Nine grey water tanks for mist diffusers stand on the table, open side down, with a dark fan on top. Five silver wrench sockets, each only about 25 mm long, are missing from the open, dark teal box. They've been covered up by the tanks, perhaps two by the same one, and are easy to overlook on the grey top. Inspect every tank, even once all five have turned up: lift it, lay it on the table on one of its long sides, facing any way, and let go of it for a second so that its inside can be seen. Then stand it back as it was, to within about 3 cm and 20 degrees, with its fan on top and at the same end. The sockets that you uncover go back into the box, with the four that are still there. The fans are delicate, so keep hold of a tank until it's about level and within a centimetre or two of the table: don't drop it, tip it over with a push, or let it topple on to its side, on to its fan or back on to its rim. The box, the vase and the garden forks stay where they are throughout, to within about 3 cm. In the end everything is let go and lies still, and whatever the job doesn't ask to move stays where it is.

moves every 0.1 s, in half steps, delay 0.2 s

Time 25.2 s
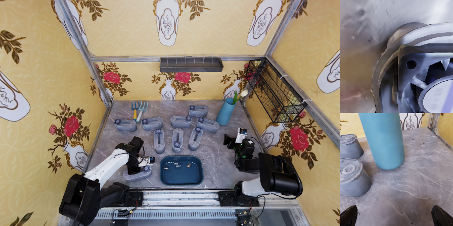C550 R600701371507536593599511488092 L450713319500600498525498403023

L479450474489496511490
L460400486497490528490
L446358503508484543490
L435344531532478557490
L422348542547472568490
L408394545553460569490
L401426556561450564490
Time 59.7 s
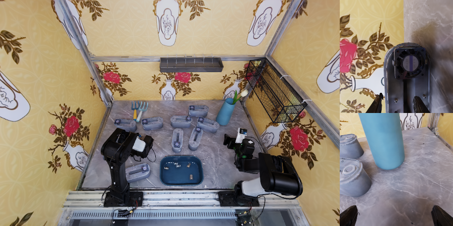C550 R600701371507536593599511488092 L417709356407518533518598497038

L496496500499500508500
L498498500499500506500
hold
hold
hold
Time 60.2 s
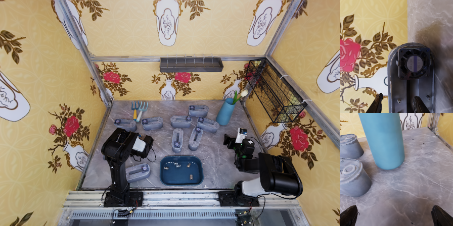C550 R600701371507536593599511488092 L416708357407514533514599497038

hold
hold
L485500495500494500500
L471500489500488500500
L458500486500484500500
L456500484502482500500
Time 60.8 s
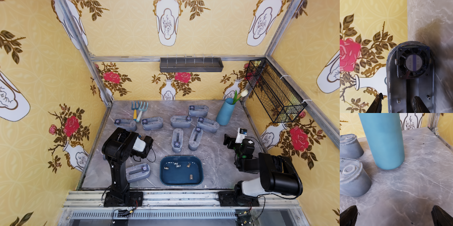C550 R600701371507536593599511488092 L414708356406514531514599497038

L462500486502484500500
L467500487502486500500
L475500492502490498500
L479500496504492498500
L490500501504496498500
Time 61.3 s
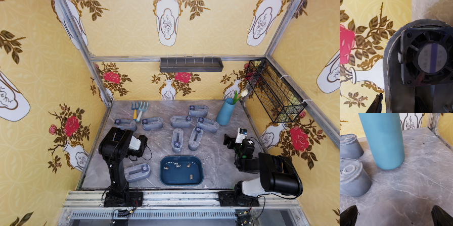C550 R600701371507536593599511488092 L406709352403514519514599498038

L496500500
L500500502502500500462
L500500502502500500462
L500502502502500498478
L500504502502500496478
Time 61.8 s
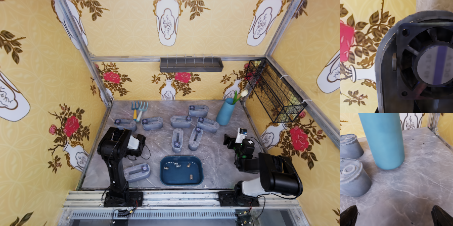C550 R600701371507536593599511488092 L405708352402513518513599499023

L500504502502500496478
L507486493495502492490
L513470487487504487490
L551448491492514465490
L589432501500522444490
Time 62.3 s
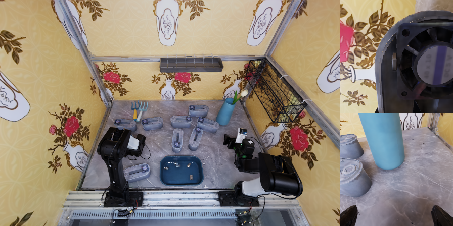C550 R600701371507536593599511488092 L405707351403515517515599496023

L624438516510522425490
L637456518511518414490
L636490508501508409490
L635510500495500408490
L637514498491492406490
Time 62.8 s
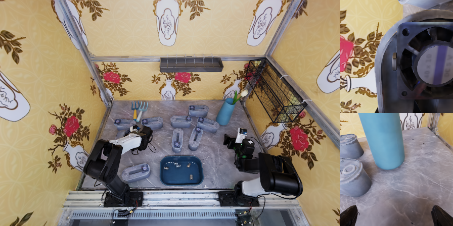C550 R600701371507536593599511488092 L426694358421551535554584500023

L641508502490486404490
L645508507488482405490
L652510511484480405490
L658524514483480407490
L663534520481480409490
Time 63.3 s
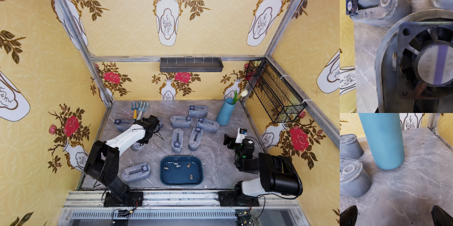C550 R600701371507536593599511488092 L451694362459586530590543503023

L645548520484486425490
L627556521488490439490
L594554519494494458490
L570548517499498472490
L545540511500500484490
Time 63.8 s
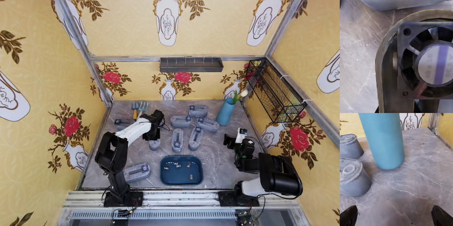C550 R600701371507536593599511488092 L473705366493598517599505510023

L528538503501500490490
L518534496499500492490
L515530492497500494490
L516518494497502494490
L518510498499502494490
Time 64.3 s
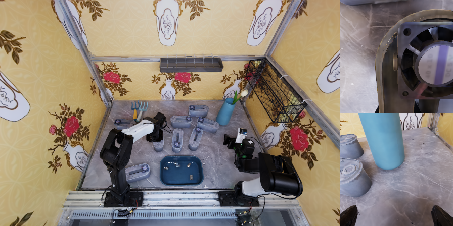C550 R600701371507536593599511488092 L475711366496598517599502510023

L516508498499502494514
L516508498499502494513
L516508498499502494511
L516508494
L513508493
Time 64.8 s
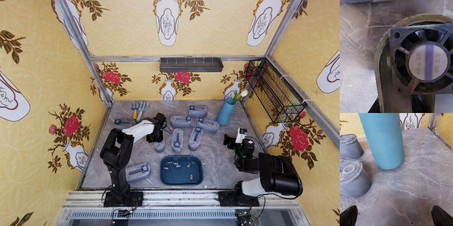C550 R600701371507536593599511488092 L475712367497598518599502510035

L511506493
L503484486494500501500
L494462477490500503500
L491434471488500505500
L491408471490500505500
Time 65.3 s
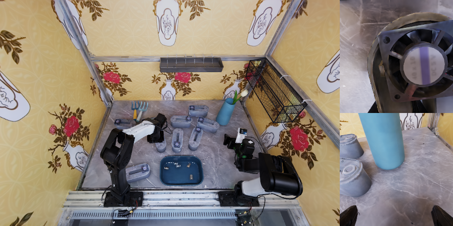C550 R600701371507536593599511488092 L476712365498599515600500510035

L505372473488502503500
L519346472486504503500
L560348482484512502506
L591374483478516502506
L621450486472522505500
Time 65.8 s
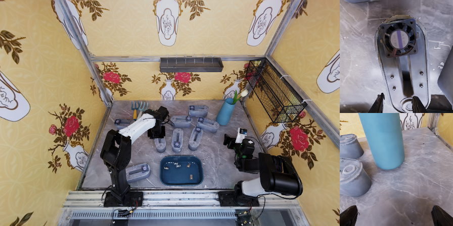C550 R600701371507536593599511488092 L486686367501599513600498504039

L636506488472522505500
L621550488478520504500
L608564495486516501500
L564558496490508503500
L536546500492504505500
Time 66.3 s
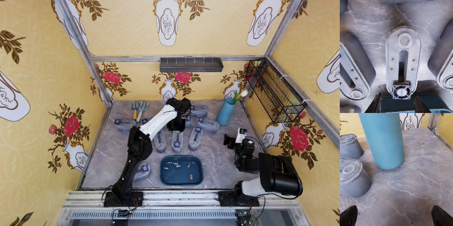C550 R600701371507536593599511488092 L514691368503600503599497488040

L504526502495500507500
L494512505
L490498501
L490494501
L490494499
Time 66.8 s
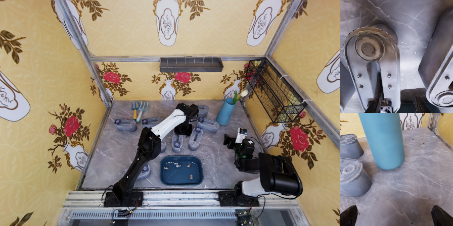C550 R600701371507536593599511488092 L519699367502600499599498486040

L490494499
L490494499
L490492499
L490492499
L490492499
L490492499
L492492501
L492492501
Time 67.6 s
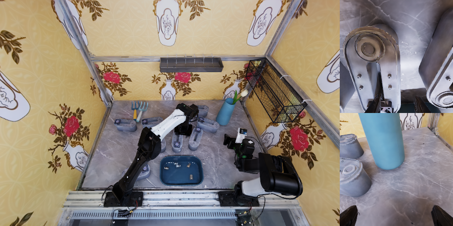C550 R600701371507536593599511488092 L519699367501600498599499486040

L494492503
L496492504
L498492504
L498492504
L500492502
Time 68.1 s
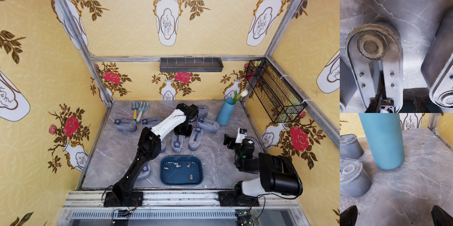C550 R600701371507536593599511488092 L518699367500600498599500486040

L502492502
L502494502
L502494502
L502494502
L502496502
hold
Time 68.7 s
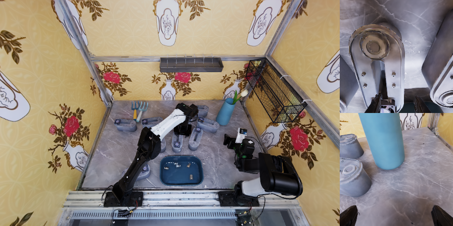C550 R600701371507536593599511488092 L518699367500600498599500486040

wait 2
L503514510502498498500
L502530518506494495500
L499544514504496496500
L499552508
L505550508
L509548507
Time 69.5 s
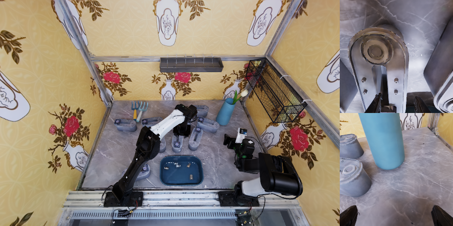C550 R600701371507536593599511488092 L517703368500600499599500488040

L507544505502500498500
L506542503
L502538500
L497538494498500502500
L500526496
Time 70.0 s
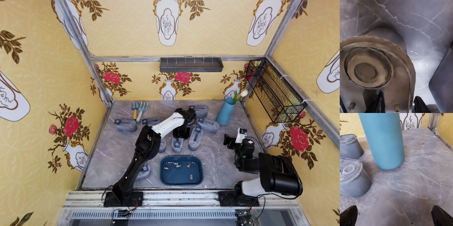C550 R600701371507536593599511488092 L517710368501600499599499488040

L502516498
L500516496
L500516496
L500516496498500502460
L500516496498500502460
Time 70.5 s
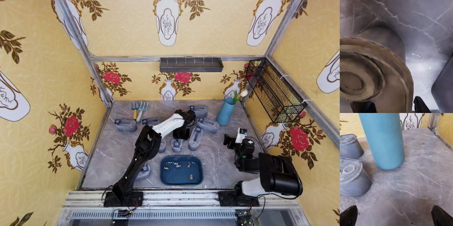C550 R600701371507536593599511488092 L517712368501600499599499489040

L499516494498502502478
L499516494498502500478
L499514494496502502478
L490488485493502507490
L481462476487500511490
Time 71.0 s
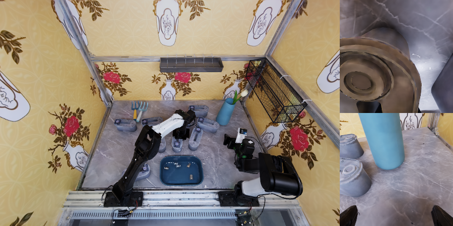C550 R600701371507536593599511488092 L517712368501600500599499489023

L473416475487500507490
L472378479490498503490
L459352476492498485490
L447334471493496467490
L410348461481490448490
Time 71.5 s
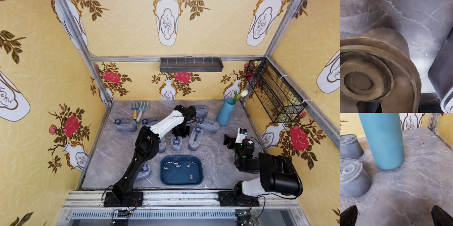C550 R600701371507536593599511488092 L515698367501600498599499489023

L389358459471486433490
L378402462470480423490
L387442471475478416490
L402468468489476411490
L417466478505474407490
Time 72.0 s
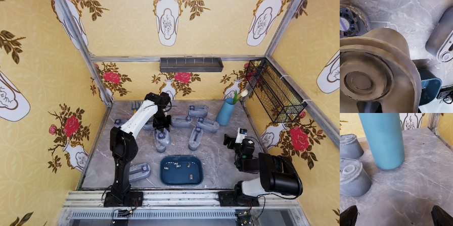C550 R600701371507536593599511488092 L488677362535593487594467511023

L424454488527470409490
L425446497541466411490
L426458505558466418490
L423470514569464423490
L439514516579472428490
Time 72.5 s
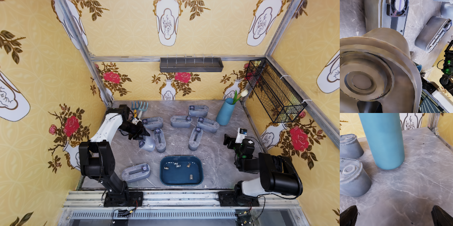C550 R600701371507536593599511488092 L461679355576564511557425534023

L452548521588480433490
L480572518579490442490
L492576521571498451490
L498558522559500464490
L496542521547500471490
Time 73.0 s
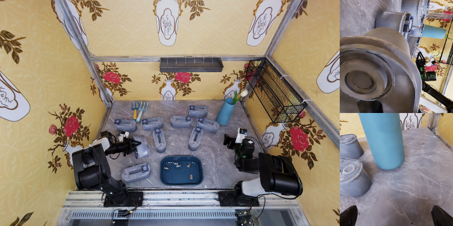C550 R600701371507536593599511488092 L454698351588531536524405522023

L496520519536498480490
L494514517525500487490
L497516508513500493490
L496518504504498496490
L496516504
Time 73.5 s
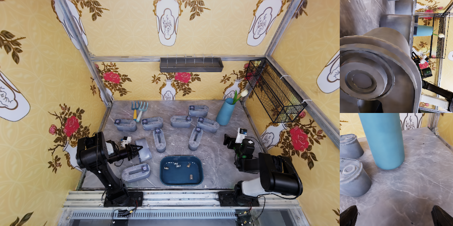C550 R600701371507536593599511488092 L455707352591512540511401506023

L496514502
L496514502498500502517
L496514502498500502517
L496514502498500504516
L495502507
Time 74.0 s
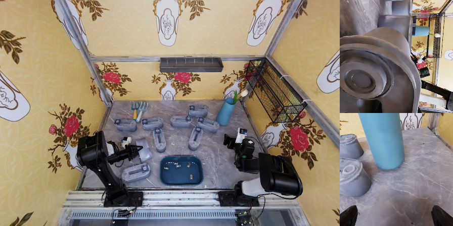C550 R600701371507536593599511488092 L455709351591512540510401507038

L495504507
L494504505
L478502502500490500500
L460498500498482500500
L447496497498476500500
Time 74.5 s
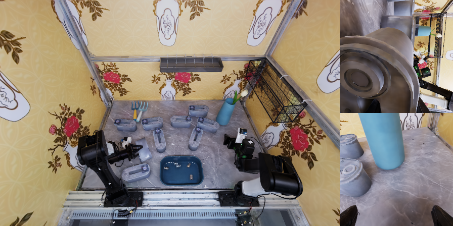C550 R600701371507536593599511488092 L454708352590512541510401506039

L447490495500474500500
L461486492502480500500
L471484495504486500500
L486480499506492497500
L496480500506498497500
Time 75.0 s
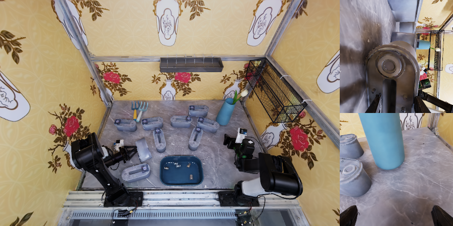C550 R600701371507536593599511488092 L444710352582515555511401511039

L502478500506500495500
L502478500508500495500
L500478502508500495500
L500478504508500497500
L500478504508500497500
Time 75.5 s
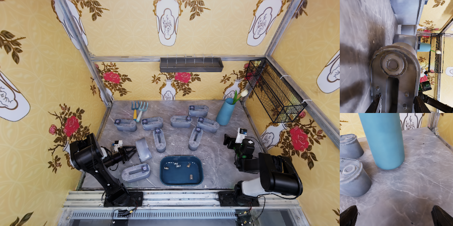C550 R600701371507536593599511488092 L443710352582516555511401512039

L500480504508500497500
L500486502506500495500
L502492500501500494500
L502496500
hold
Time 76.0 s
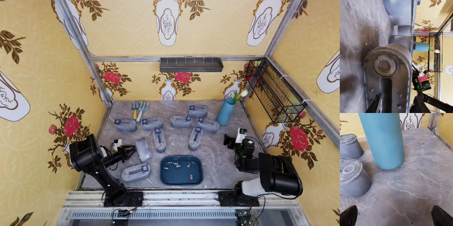C550 R600701371507536593599511488092 L443708352582514556511401509039

hold
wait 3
L514502497500506500500
L530504495500510500500
L543504492500516500500
L553504489500520500500
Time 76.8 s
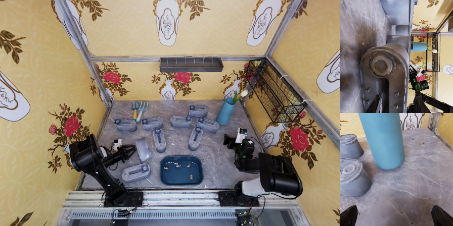C550 R600701371507536593599511488092 L445707352583512554510401508039

L553502487500522500500
L553502487500522500500
L549502487500520500500
L545504487500520502500
L533504493500516502500
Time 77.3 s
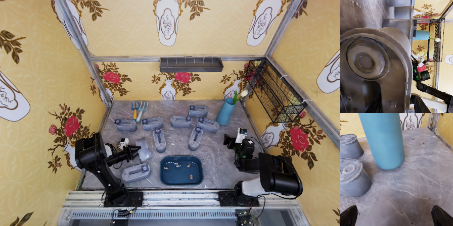C550 R600701371507536593599511488092 L454707350590512542510401507039

L526504497500512500500
L514504501500508502500
L508504499
L504504502500502500461
L504504500500502500461
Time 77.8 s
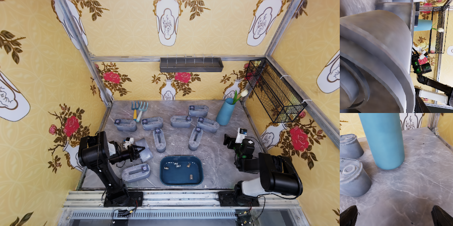C550 R600701371507536593599511488092 L458707350593512536511401506032

L504506498500502500477
L504506498500502500477
L504504498500502500477
L505480487484500502490
L508460477468500501490
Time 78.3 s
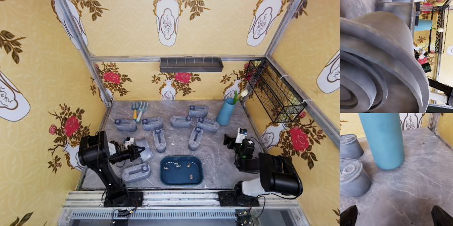C550 R600701371507536593599511488092 L459707349593512535510401507024

L505412469451502517490
L503372468441504530490
L512352479441516548490
L524354481438524559490
L555410488438536565490
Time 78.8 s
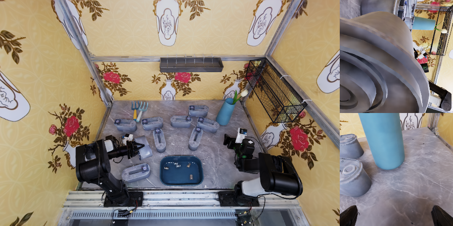C550 R600701371507536593599511488092 L460684351590533527528406520024

L572458495445542570490
L582504498449542575490
L579524506456540583490
L580524520475534589490
L582518532489532594490
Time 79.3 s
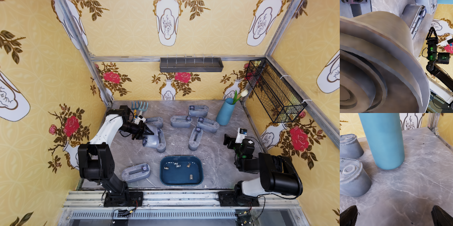C550 R600701371507536593599511488092 L482673355571569487570431519024

L591534547513524591490
L594550557531518587490
L577596550535508585490
L564628554534502581490
L541638548529496567490
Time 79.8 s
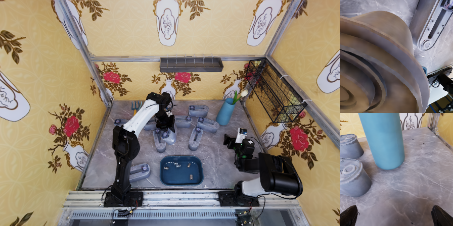C550 R600701371507536593599511488092 L508679362532593483594466493024

L533630551529494551490
L513598545525494532490
L506568542524494518490
L495546535519494510490
L488544525515494509490
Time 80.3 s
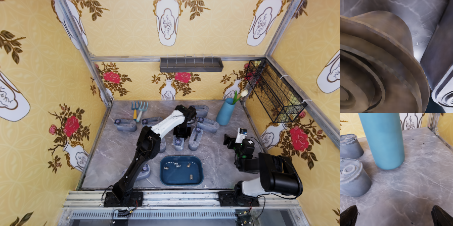C550 R600701371507536593599511488092 L519705364504599489599494486024

L484538518511494509490
L481528514509494509490
L486510518511494507490
L488500519511494507490
L486498518511494507514
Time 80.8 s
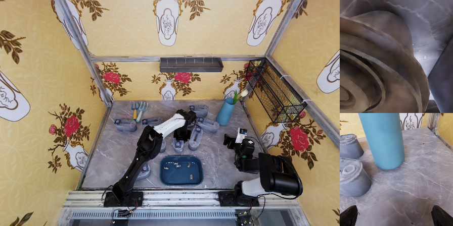C550 R600701371507536593599511488092 L519712364503599490599496487024

L486498518511496507512
L486498518511496507511
L483498514509496509500
L485498512507496507500
L489496509505496506500
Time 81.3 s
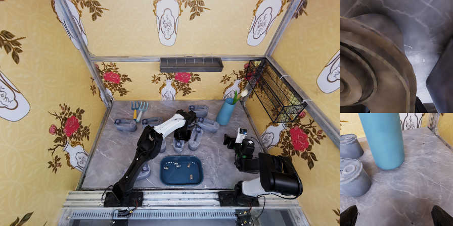C550 R600701371507536593599511488092 L519713365502600492599497487035

L483472496499498508500
L478450486495498509500
L483422492495498507500
L490406499498498500500
L462396520505488493500
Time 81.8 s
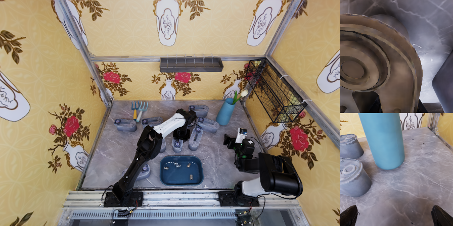C550 R600701371507536593599511488092 L516708365498600493599501488035

L427408532505478493500
L376420545504458496506
L351414557507444493506
L337434559506430495500
L339456560502424498500
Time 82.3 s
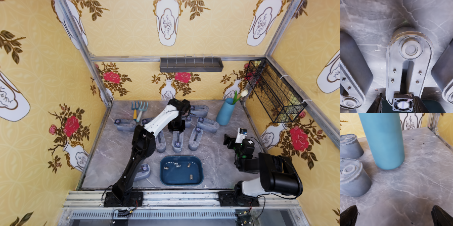C550 R600701371507536593599511488092 L502691373502600499600498506040

L345482558498418498500
L351496555498416498500
L353496555500414498500
L355498555502414496500
L355496559508414495500
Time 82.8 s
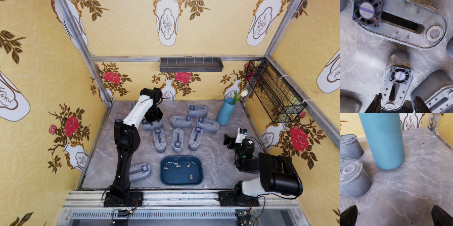C550 R600701371507536593599511488092 L469686387502600502582497557040

L354500565510414495500
L350510571512418495500
L347516578514420495500
L360536568512434495500
L375552561512444497500
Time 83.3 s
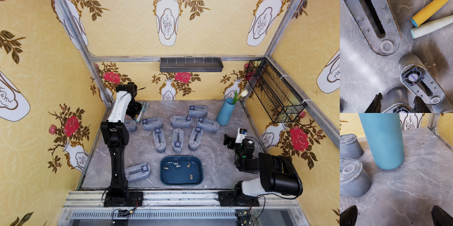C550 R600701371507536593599511488092 L437684400500599511539490592040

L423568536500466496500
L464574526494482497500
L492564517492494497500
L499548512494500497500
L501526510
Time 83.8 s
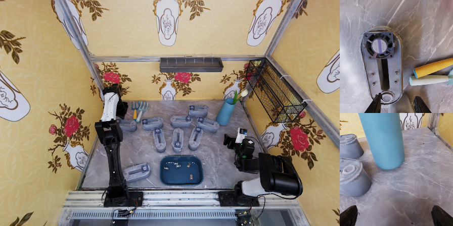C550 R600701371507536593599511488092 L419694406498599510515491598040

L503516510
L503516510
L503516508
L503516508
L503516508
L505514508
L505510508
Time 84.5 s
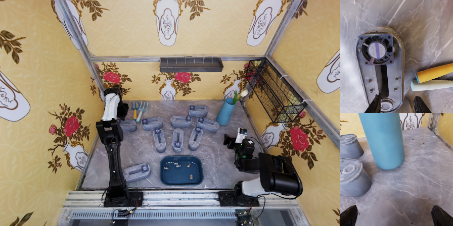C550 R600701371507536593599511488092 L419697406498600509514492599040

L505502506
L502496504
L502494502
L502494502
L502494500
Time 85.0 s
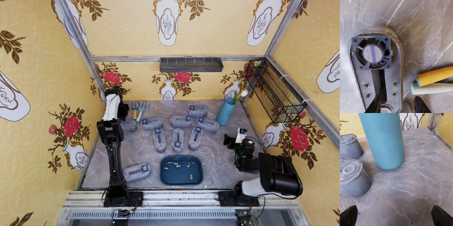C550 R600701371507536593599511488092 L419698407499600509514492599040

hold
hold
hold
hold
hold
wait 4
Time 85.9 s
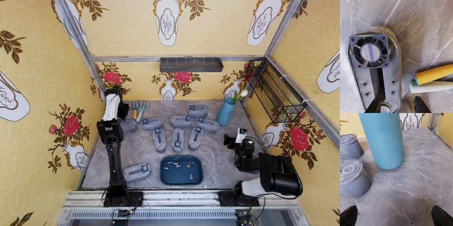C550 R600701371507536593599511488092 L419698407499600509515491598040

hold
L500496500
L500496500
L506514499498494498500
L512532497492488497500
L510544501492490499500
L509550505494492499500
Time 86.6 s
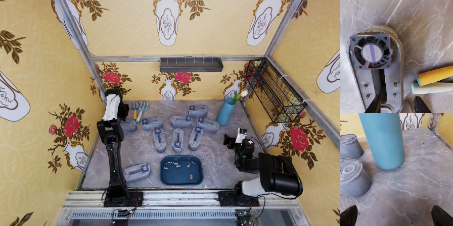C550 R600701371507536593599511488092 L420699406500600507514493599040

L506564503492496499500
L502570502490496499500
L500568504492496499500
L500568504492496499500
L502564500492496499500
